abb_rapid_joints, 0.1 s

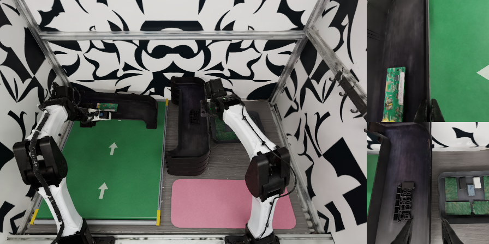R joints 19 111 106 -48 9 16, 494 -165 223, 61 5 -79, 2 -100 -5, 36. L joints 14 120 105 -50 34 106, 500 321 155, 44 -48 -76, -85 3 -52, 4. Camera -104 -43 911, 61 -1 -79, -1 -100 1
T_ROB_R: MoveAbsJ [19.3,111.3,106.4,-48.1,8.8,15.7], vmax, fine, tool0;
T_ROB_R: g_MoveTo 36.0;
T_ROB_L: MoveAbsJ [14.4,120.0,105.0,-49.8,33.9,105.8], vmax, fine, tool0;
T_ROB_L: g_MoveTo 3.7;

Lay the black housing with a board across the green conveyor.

T_ROB_R: MoveAbsJ [20.4,113.1,108.1,-49.0,11.8,17.4], vmax, fine, tool0;
T_ROB_R: g_MoveTo 36.4;
T_ROB_L: MoveAbsJ [13.6,127.7,110.7,-51.0,40.3,104.1], vmax, fine, tool0;
T_ROB_L: g_MoveTo 0.0;
